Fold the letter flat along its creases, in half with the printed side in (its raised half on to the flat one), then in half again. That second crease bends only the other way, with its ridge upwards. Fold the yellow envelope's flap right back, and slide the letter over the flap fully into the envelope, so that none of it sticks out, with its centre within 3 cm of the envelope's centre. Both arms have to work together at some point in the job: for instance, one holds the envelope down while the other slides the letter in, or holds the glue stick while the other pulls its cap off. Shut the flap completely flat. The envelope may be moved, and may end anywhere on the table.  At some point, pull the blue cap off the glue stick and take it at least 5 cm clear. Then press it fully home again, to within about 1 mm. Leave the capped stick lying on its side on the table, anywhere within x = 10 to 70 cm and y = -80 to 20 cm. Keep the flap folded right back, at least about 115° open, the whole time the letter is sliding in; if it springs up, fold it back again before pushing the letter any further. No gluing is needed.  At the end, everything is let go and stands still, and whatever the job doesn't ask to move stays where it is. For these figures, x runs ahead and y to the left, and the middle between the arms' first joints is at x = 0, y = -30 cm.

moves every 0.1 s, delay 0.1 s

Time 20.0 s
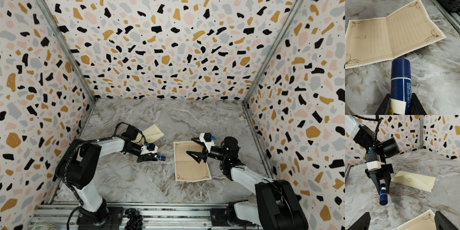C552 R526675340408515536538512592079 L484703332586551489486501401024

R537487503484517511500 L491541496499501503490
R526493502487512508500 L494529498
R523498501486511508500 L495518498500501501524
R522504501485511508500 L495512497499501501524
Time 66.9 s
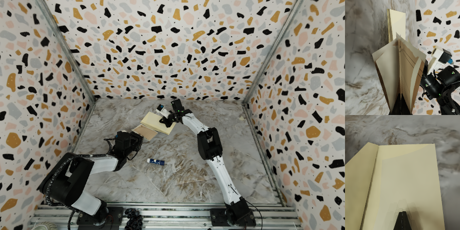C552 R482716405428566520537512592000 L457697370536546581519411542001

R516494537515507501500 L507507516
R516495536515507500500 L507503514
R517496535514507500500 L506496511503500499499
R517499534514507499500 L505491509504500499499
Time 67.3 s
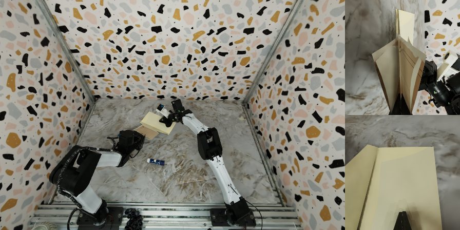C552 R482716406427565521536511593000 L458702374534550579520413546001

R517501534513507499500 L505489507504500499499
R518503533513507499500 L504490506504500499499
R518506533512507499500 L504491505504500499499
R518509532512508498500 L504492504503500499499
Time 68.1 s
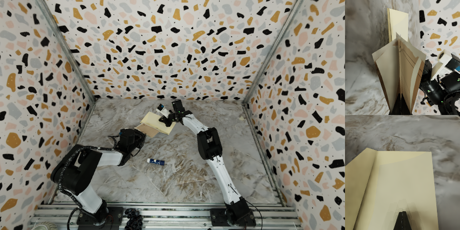C552 R481716408424561523535508593000 L460700376535547581519412543001

R521511528509509496500
R521511528508509496500
R521510527508509495500
R521510527508509495500
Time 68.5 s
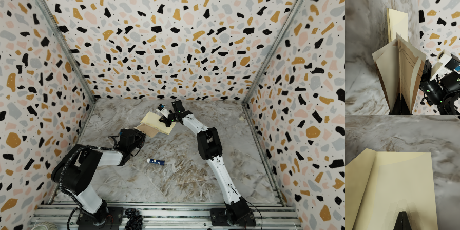C552 R481716408424560523535508593000 L460700376535547581519412542001

R521510527508509495500
R521510526508509495500
R521510526508509495500
R521510526507509495500
R521510525507508495500
R521510525507508495500
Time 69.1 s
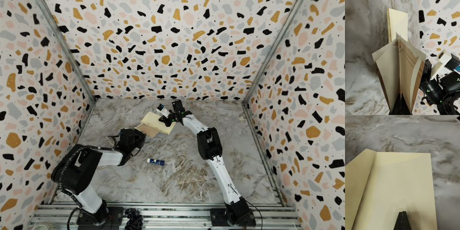C552 R481716408424560524535507594000 L460700376535547581520412542001

R521510525507508495500
R521510525506509495500
R521510525506509495500
R521510525506509495500
R521510525506509495500
R500500500500500500500
hold
R502500502
R505500505
R505485506503503500500
R504470507504505501500
R504456507506507501500
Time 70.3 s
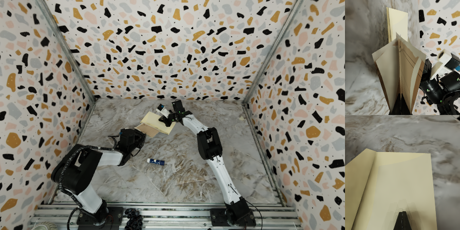C552 R481716408424560524535507594000 L460700376535547581520412542001

R504444508506510500500
R503433510508511501500
R505428521511514502500
R504428525514511504500
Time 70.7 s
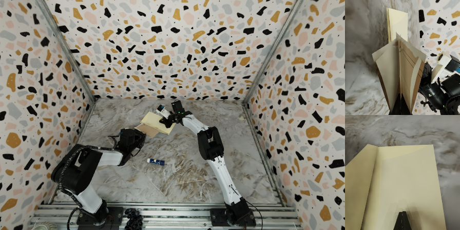C552 R482716404428566524541511591000 L460700376535547581520412542001

R503428528517509506500
R502428528518506507500
R501428528519505507500
R499428528519504508500
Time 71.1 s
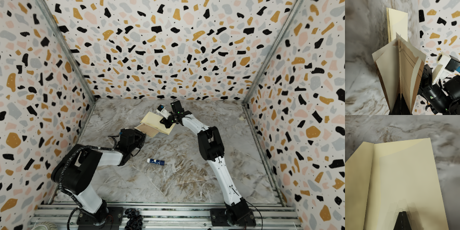C552 R483716404432568525545513588000 L460700376535547581520412542001

R499428528519504508500
R498429526519503508500
R500427530519506508500
R505449535516509506500
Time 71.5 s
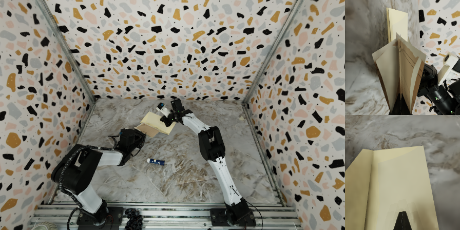C552 R483710406432567531548508587000 L460700376535547581520412542001

R511476538512512503500
R512497532507511502500
R512511528505510501500
R510519526504509501500
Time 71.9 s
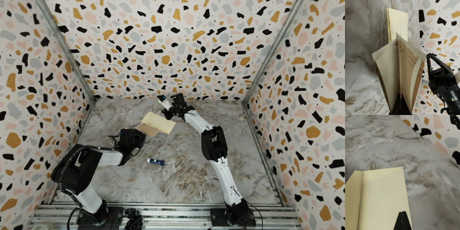C552 R486699414434562544556501583000 L460700376535547581520412542001

R505520521504507501500
R502526516503504501500 L501502502
R500527512502502501500 L501503504
R500528510 L501503505
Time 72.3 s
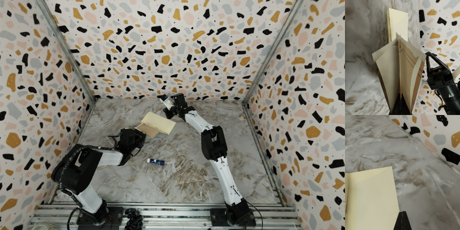C552 R488701417438561549561499579000 L460700376535547581520412543001

R500527509 L501500504
R500527508 L501498503
R500528507 L501498503
R501528507 L502500504
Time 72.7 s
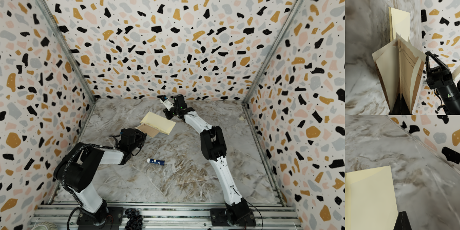C552 R488704418438561549561499579000 L460701377535548581520412543001

R501530506 L502500504
R501533505 L502500504
R501533504 L501498503
R502531504 L501497503
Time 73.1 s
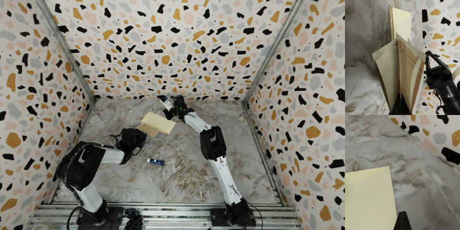C552 R488705419437560550561498579000 L461702378535548580520412544001

R502527504 L501497502
R501525504 L501497502
R501524505 L500497501
R502524504 L500497501
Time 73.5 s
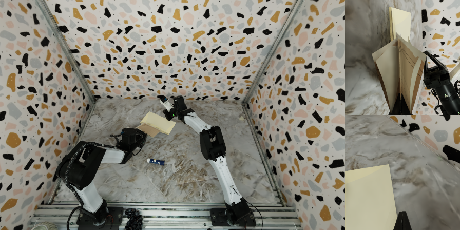C552 R488706419437560550561498579000 L461702378535548581520412543001

R502522503 L500498501
R501513502
R500502502
R498495501
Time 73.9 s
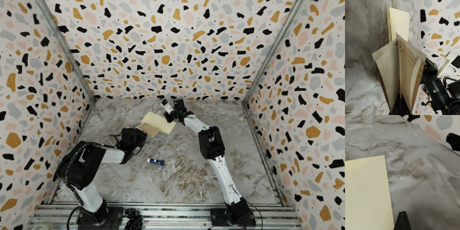C552 R489714419438561549562499579000 L461702378535547581520412542001

R498494501
R498496500
R499497499
R499497499
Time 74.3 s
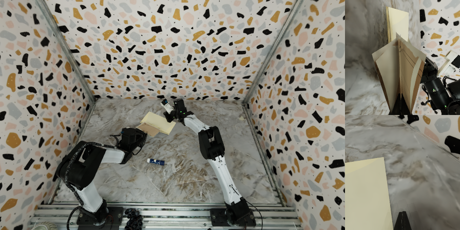C552 R488713420438560550562498579000 L461702379535546581520411542001

R499497499
R499497499
R499497499
R499497499
R498502498 L501506499
R498506498 L501512499
R498511497 L501517499
R498515497 L500519498
R498518497 L499517498
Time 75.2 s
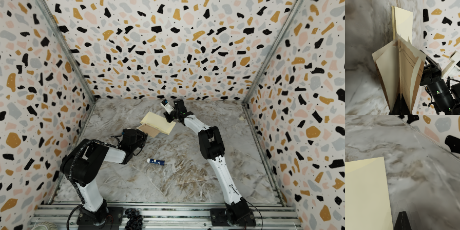C552 R489714420438560550562498579000 L461705379535547581520412543001

R498518498500499501500 L499515498
R499517498 L499515498
R499516498 L499516497
R499516498 L498512496
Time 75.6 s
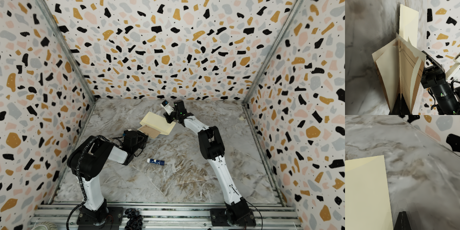C552 R488715419437559551562498579000 L461710380535546581520411542001

R500515498 L498508495
R500514498 L499509496
R500514498 L499511498
R500513498 L500513500
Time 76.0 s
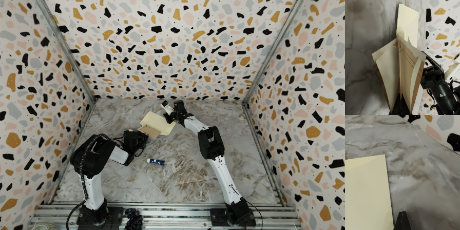C552 R488716420437558551561498579000 L462711381536544582519410540001

R500510498 L501514501497500501499
R501506498 L503514504496500501499
R501506498 L504513506496500501499
R501506498 L505513507495500501499
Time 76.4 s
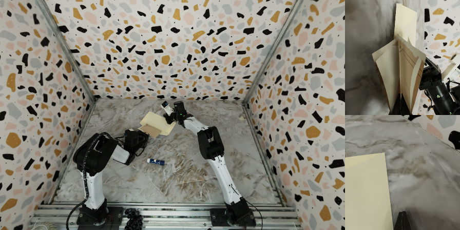C552 R488718420436558551561498579000 L463711383536543583519410538001

R501506497 L506512508495500501499
R501506498 L506512508495499502499
R501506498 L506512508495499502499
R501506498 L507511509498499500499
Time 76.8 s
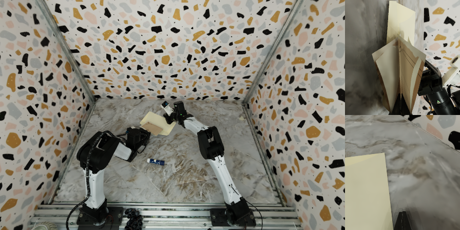C552 R488718420436558551561498579000 L465711387537542583519409538001

R501505498 L507510511501499498499
R501505498 L507509513502499498499
R501505498 L507507514502499497499
R501505498 L507506513501499498499
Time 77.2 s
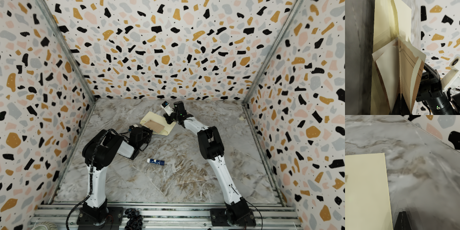C552 R488718420436558551561498579000 L468712392538538584517408534001

R501505498 L506506511
R501505498 L506505509
R501505498 L504505505
R501505498 L503505504499499499499
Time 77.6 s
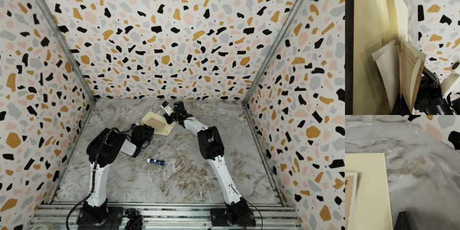C552 R488718420436558551561498579000 L470712396538536585516407532001

R501505498 L503505505
R501505498 L503505507
R501505498 L504504507
R501505498 L503504506
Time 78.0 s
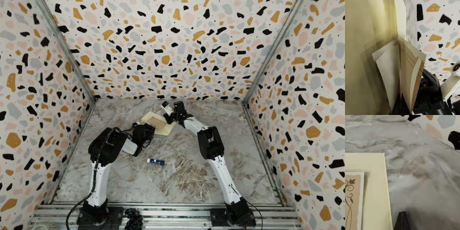C552 R488718420436558551561498579000 L471713398539535585515406531001

R501504498 L502504503
R501504498 L501505501
R501504498 L501505500
R501504498 L501505500
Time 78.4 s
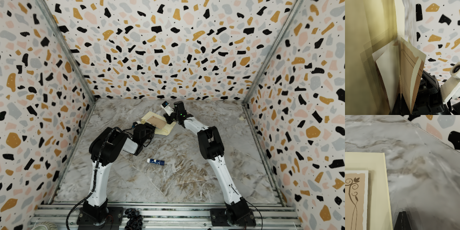C552 R488718420436558551561498579000 L471712399539534586515406531001

R501504498 L501505500
R501504498 L501505500
R501504498 L501504500
R500504498 L501504500
R500503498 L500504499
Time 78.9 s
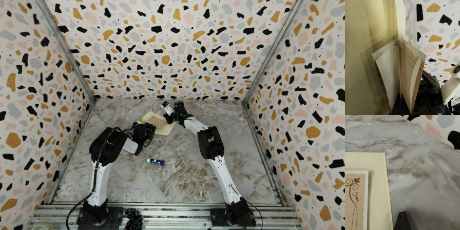C552 R488718420436558551561498579000 L471713400538535586515406531001

R500503498 L500504499
R499502498 L500504499
R499502499 L500504499
R499502499 L499504499
R499502498 L499504499
R499502499 L499504499
R499502499 L500504499
R499502499 L499503499
R499502498 L499503499
R500502499 L500503499
R500502499 L499503499499500500514
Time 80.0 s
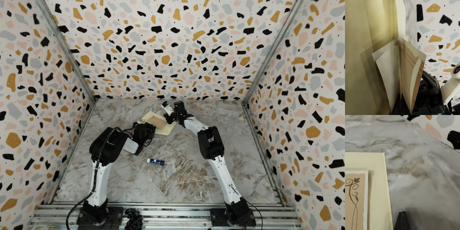C552 R489718420437558551562498579000 L472713400538535586515406531001

R499502499 L499503499499500500513
R500502499 L500502500500500500509
R500502499 L499502499
R499502499 L499502498
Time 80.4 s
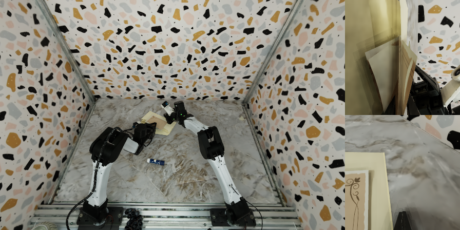C552 R489718420437558551562498579000 L472713400538535586513407533014

R500502499 L499502498
R500502499 L497484493496502504506
R499502499 L494467488490505505506
R499502499 L490465479484505508500
R500502499 L490461476484505508500
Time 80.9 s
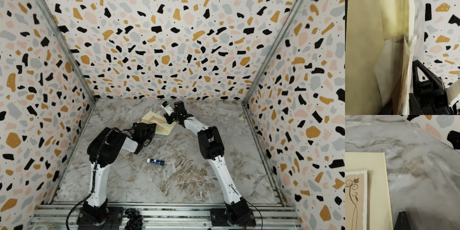C552 R489718420437558551562498579000 L471713398538544581517410541019

R500502499 L491470481489504506500
R499502499 L491493486490502505500
R500502499 L492503492492501504500
R500502499 L494501497495501503500
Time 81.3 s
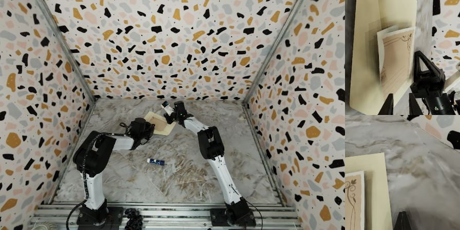C552 R489718420437558551562498579000 L470709391537559572525419553019

R500502499 L495495502499501502500
R500502499 L497492505501501501500
R500502499 L497491507502501500500
R499502499 L497492507501501500500
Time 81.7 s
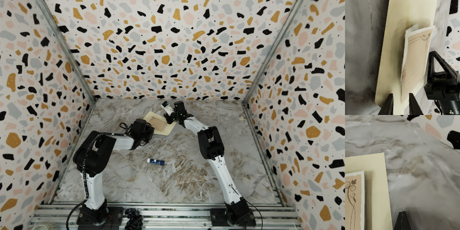C552 R489718420437558551562498579000 L469713389535565567528424559019

R500502499 L497492507501500500500
R500502499 L498490508
R499502499 L497490507
R499502499 L497490506
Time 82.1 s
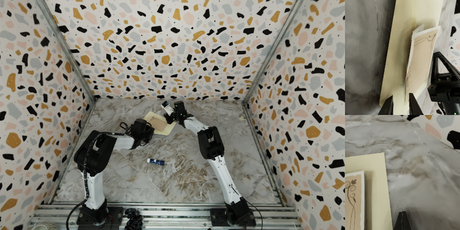C552 R489718420437558551562498579000 L469714389535567566528426560019

R500502499 L497490506
R500502499 L497490506
R500502499 L497490506
R500502499 L497490507
R500502499 L498490506
R499502499 L498490506
R500502499 L500491505
R500502499 L502491504
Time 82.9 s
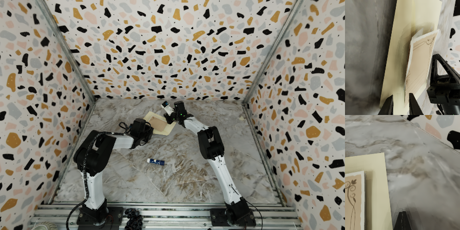C552 R489718420437558551562498579000 L468714389534567566528425560019

R500502499 L502493502
R500502499 L502494501
R500502499 L501495501
R500502499 L501495501
R500502499 L501495501
R499502499 L501495501
R499502499 L501495501
R499502499 L501495501
R500502499 L501495501
R500502499 L501496501
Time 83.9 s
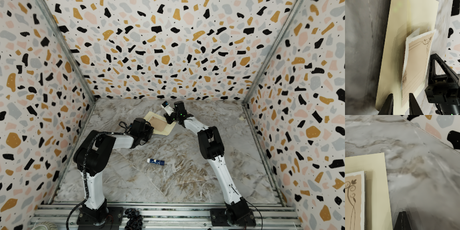C552 R489718420437558551562498579000 L468713390535566567528425560019

R499502499 L501498501
R499502499
R500502499
R500502499
R500502499 L501502501
R500502499 L501504502
R499502499 L501507502499501501500
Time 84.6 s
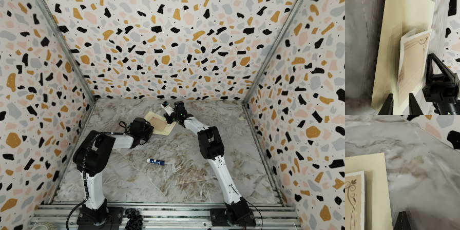C552 R489718420437558551562498579000 L468712390535565568528424559019

R500502499 L501509503
R500502499 L501514502
R500502499 L500521500
R500502499 L500523499
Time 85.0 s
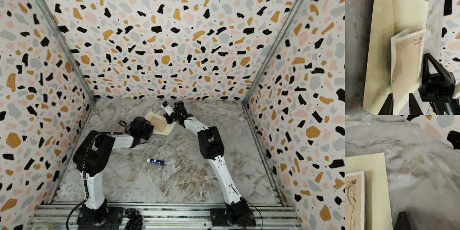C552 R489718420437558551562498579000 L469711391535563569528423557019

R500502499 L499523498497500501500
R500502499 L500519500497500501500
R500502499 L502517504
R500502499 L503518506497500501500
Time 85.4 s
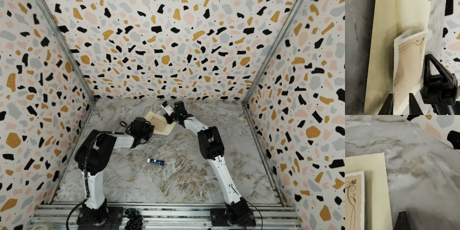C552 R489718420437558551562498579000 L469712392536563569528422557019

R500502499 L504518507497500501500
R499502499 L504520506496500502500
R500502499 L504521505496500502500
R500502499 L504523505495500502500
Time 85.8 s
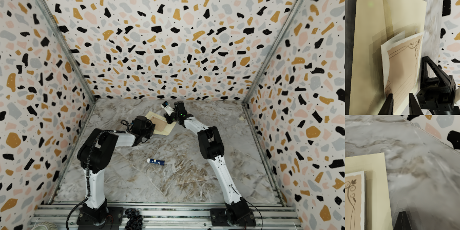C552 R489718420437558551562498579000 L470712396536562570527421555019

R499502499 L503525504494500502500
R500502499 L503525503494500502500
R500502499 L503525502494500502500
R499502499 L503524501494500502500
